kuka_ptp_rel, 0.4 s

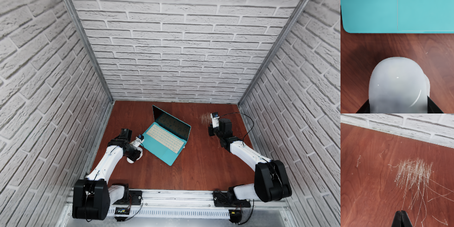R joints 12 83 46 4 2 -6, 418 -227 146, 82 13 -56, 23 -97 10, 0. L joints -1 70 43 -50 9 30, 230 272 74, 22 -15 -96, -54 -84 1, 58. Camera -99 65 918, 62 -1 -79, 2 -100 3

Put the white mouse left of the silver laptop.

R: PTP_REL {A1 8.01, A2 18.35, A3 40.74, A4 -38.15, A5 -7.11, A6 -11.11}
L: PTP_REL {A1 9.18, A2 9.36, A3 -1.29, A4 10.47, A5 -3.79, A6 -11.96}
L: GRIP(51.3)
